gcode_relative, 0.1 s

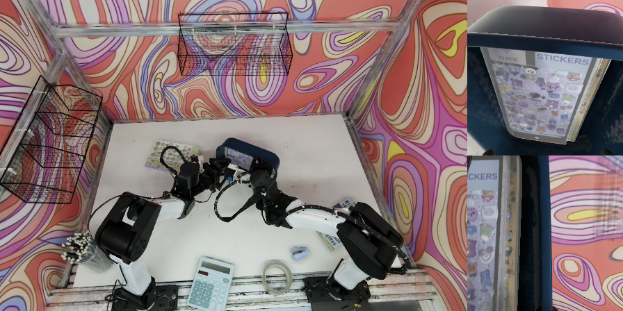R 393 -74 190, 98 1 -20, 20 -11 97, 6. L 402 32 122, 61 -75 -26, 26 -12 96, 64. Camera -84 30 937, 55 -3 -83, -5 -100 0

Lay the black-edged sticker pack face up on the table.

T1 G91 G1 X-1.1 Y0.5 Z0.5 A-0.6 B-1.0 C0.1 S0.0
T2 G91 G1 X2.7 Y-3.3 Z-0.6 A-0.5 B-0.7 C0.2 S65.2
